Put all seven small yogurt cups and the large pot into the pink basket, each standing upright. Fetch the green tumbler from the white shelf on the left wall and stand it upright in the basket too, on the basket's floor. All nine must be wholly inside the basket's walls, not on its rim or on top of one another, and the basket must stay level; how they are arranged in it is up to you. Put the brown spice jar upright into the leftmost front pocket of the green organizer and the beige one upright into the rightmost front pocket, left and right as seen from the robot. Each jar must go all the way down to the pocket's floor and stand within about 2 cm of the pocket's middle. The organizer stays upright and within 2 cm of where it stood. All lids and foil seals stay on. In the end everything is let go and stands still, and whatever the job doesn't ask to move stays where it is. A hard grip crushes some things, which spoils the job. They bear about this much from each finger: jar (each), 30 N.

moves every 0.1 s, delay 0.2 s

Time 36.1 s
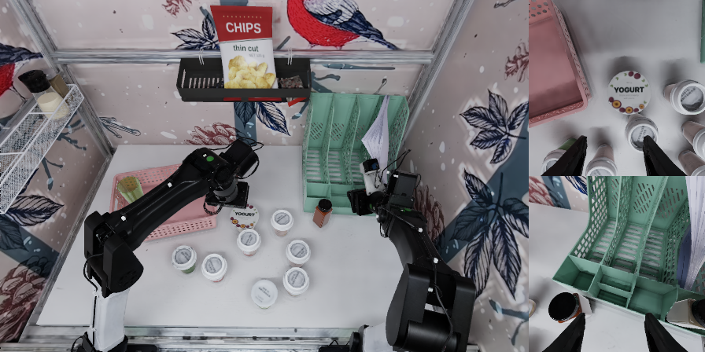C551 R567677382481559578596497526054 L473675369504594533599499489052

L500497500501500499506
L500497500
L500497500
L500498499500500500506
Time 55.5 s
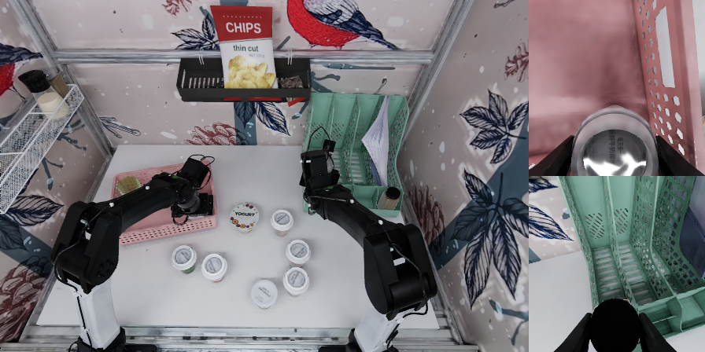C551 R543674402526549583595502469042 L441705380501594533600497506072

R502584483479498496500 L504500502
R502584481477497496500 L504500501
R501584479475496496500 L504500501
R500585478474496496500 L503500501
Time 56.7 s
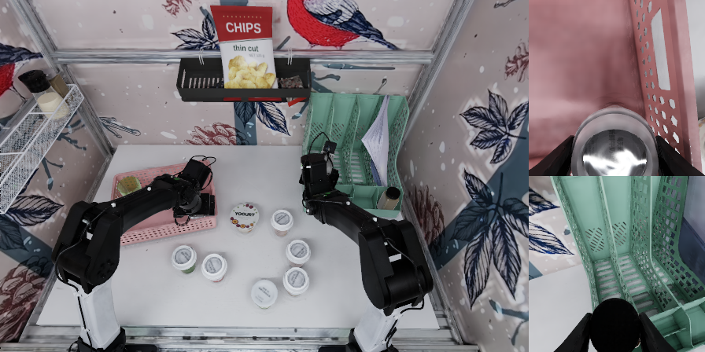C551 R544673404529541587594506466042 L442706380501594535600497506072

R503566469467496494500
R502551468466495494500
R503534469469496495500 L498495493496500501500
R503518472474496495500 L495490487494500502500
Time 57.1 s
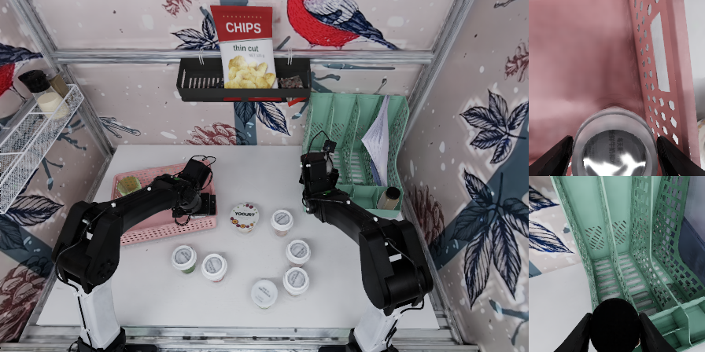C551 R543673404528544585594504467042 L442705381501593535600497506079

R503508479480497497500 L496473486494500502500
R501497487487498498500 L498456489496501501500
R500492494494499500500 L504448491500505500500
R499492497498499501500 L508447491503509498500
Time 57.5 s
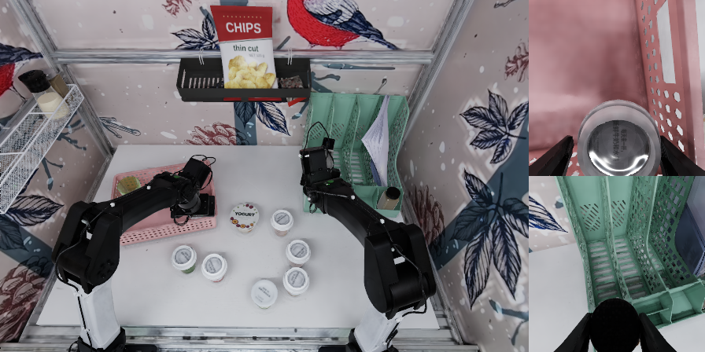C551 R543673400528557577595495469042 L442704379499595531600499506079

R499499497 L512457482504520498500
R499505497497499501500 L516465477504530497500
R499507498497499501500 L519476465502538497500
R499506498497499501500 L521484457501543497500
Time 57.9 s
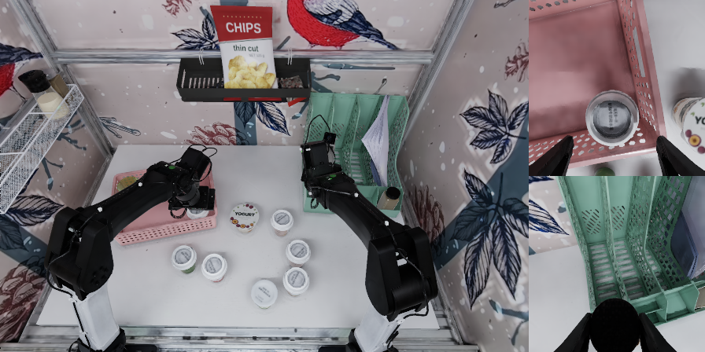C551 R543669400528557577595495469042 L444692377502594533600499497079

R499506498497499501500 L523488452501545497500
R499506498497499501500 L524488451501546497500
R499505499 L524487451501545496500
R500504499 L523487451501545496500
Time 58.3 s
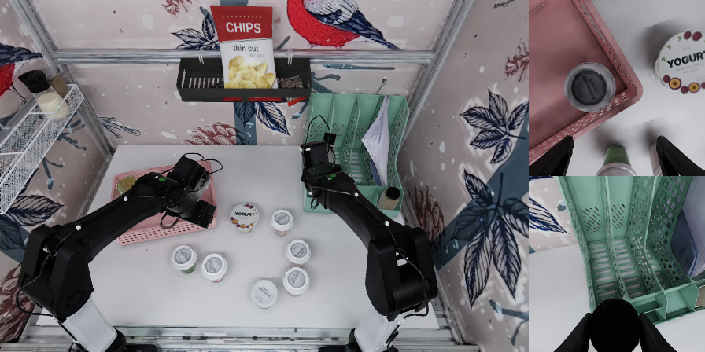C551 R543670399527558577595495470042 L448690364514595529592499460079

R500503500 L522489450501545496500
R501503500 L521490449500545496500
R501502501 L519492453500543496500
L518494458500541496500
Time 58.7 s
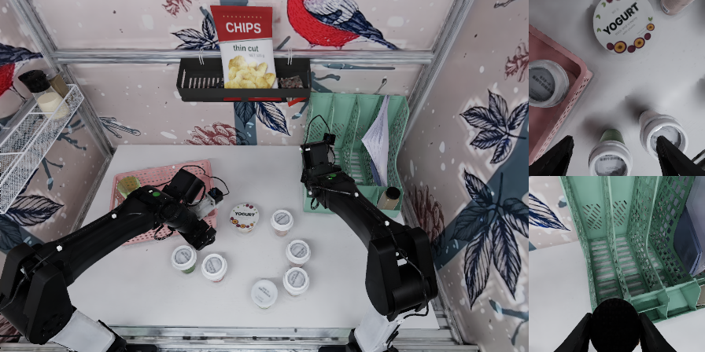C551 R543670399526560576595495471042 L454688351525595521568498426079

L516498467501533495500
R500502500 L516501474501526495500
R500502500 L514507480501516495500
R500502500 L514510485502509494500
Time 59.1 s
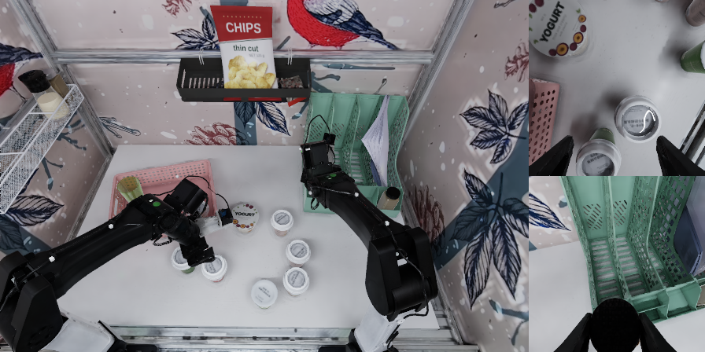C551 R543670399526560576596496471042 L459689341530595510538498408079

R500502500 L510509487500505495500
R500502500 L506504489499503495500
R500502500 L506496494500502495500
R500502500 L505494495500502495500
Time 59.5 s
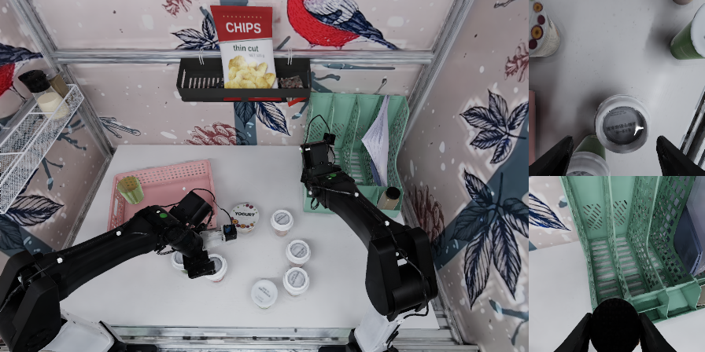C551 R543670399526560576596496471042 L461696336530595506530497405079

R501502500 L505492496500502495500
R501502500 L505492496500502495500
R500502500 L505492495500502495500
R500502500 L504492495500502495500
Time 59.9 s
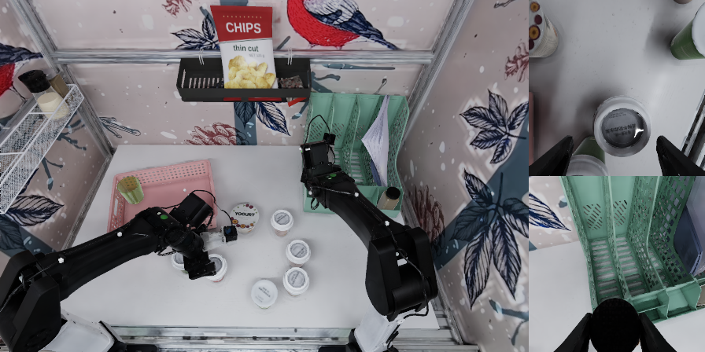C551 R543670399526560576596496471042 L461696336530595507529497404079

R500502500 L504493495500502495500
R501502500 L503494497500501496500
L502497498
hold
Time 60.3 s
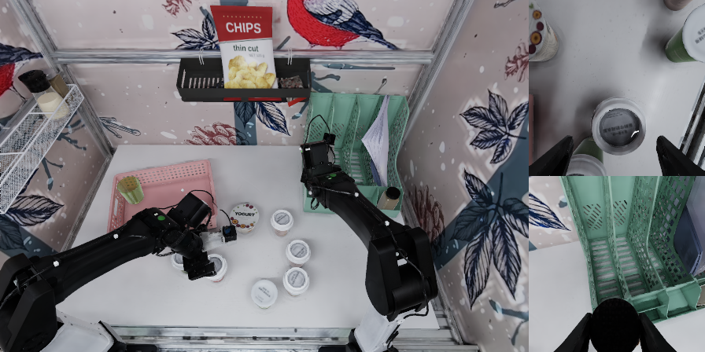C551 R543670399526560576596496471042 L462695335534594507529497404079

R500502500
hold
hold
hold
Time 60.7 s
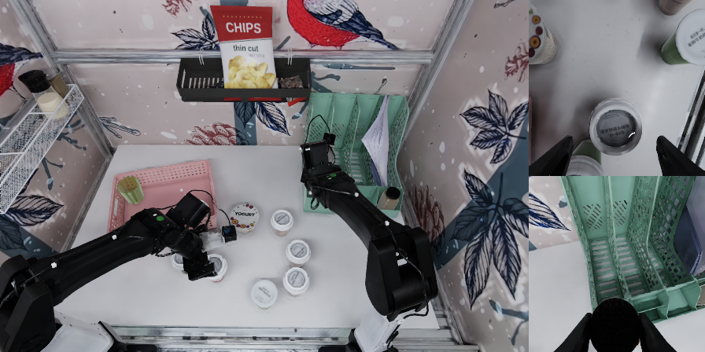C551 R543670399526560576596496471042 L462694334535593506528496404079

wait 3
R500498502505500499500 L503505504501500500506
R500495505510500498500 L507509507503500499506
R501499503508500498500 L507517507
R501499500505500498500 L506524505
R500496501504500499500 L503527502
R500497501504500499500 L501528501499500501500
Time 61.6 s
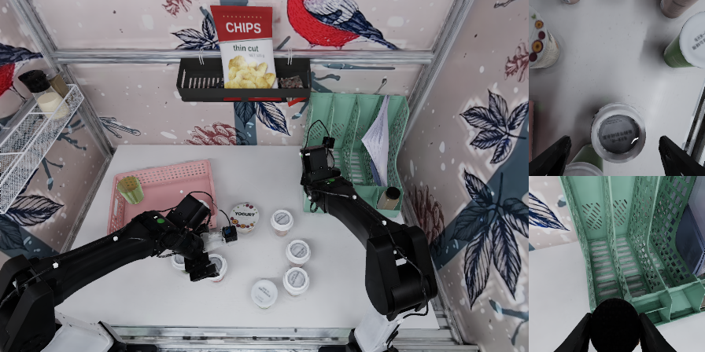C551 R543673399526557577595496471042 L463696335537592508528498404084

R500500500503500499500 L499523499498500502500
R501503499503500499500 L498519498497500503500
R501505500503500499500 L499513499498500502500
R500506500503500499500 L499510500
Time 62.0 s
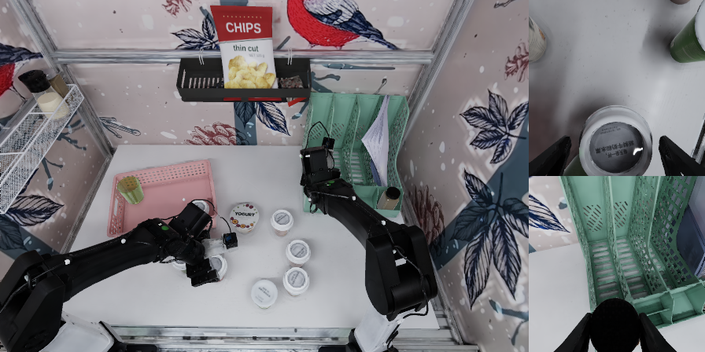C551 R543673400526556578596496471042 L463703334537593507527497404084

R500506502503501499500 L499509500
R500508503504501499500 L500508500
R500514503504500499500 L499508500
R499519502503500500500 L499507500
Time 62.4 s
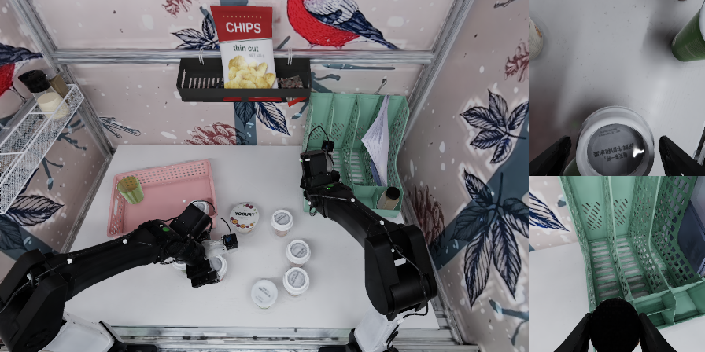C551 R543676400526555579595497470042 L463704334537593507527497404084

R499522502503500500500 L499506499
R499523503503500500500 L500504500
R499523502503500500500 L500501500
R500524501
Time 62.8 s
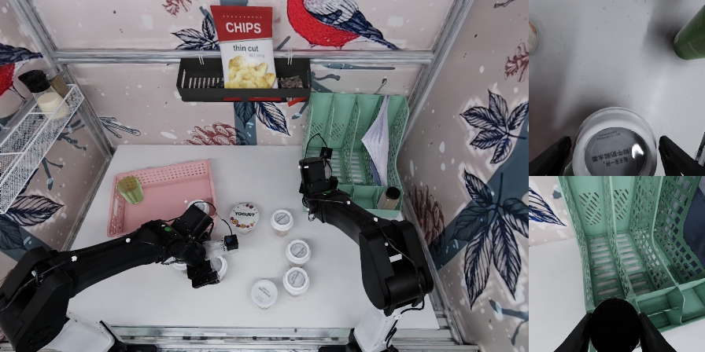C551 R543683400527555579595497470042 L463706334536593506527496404084

R500520500502500499500
R500517500
R501512500501500499500
R501510499
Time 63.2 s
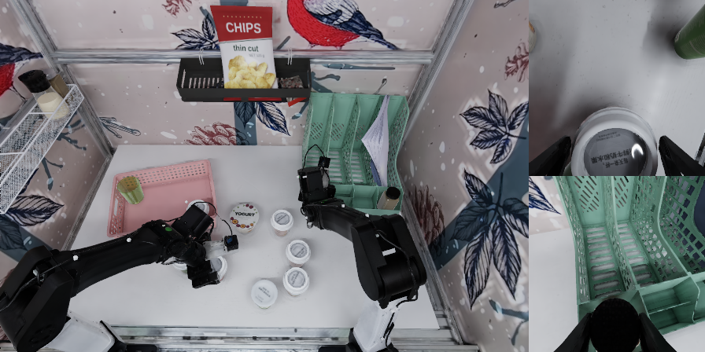C551 R543692399527556579595496470042 L462706334535593506527496404084

R501506499
R501503499
hold
hold
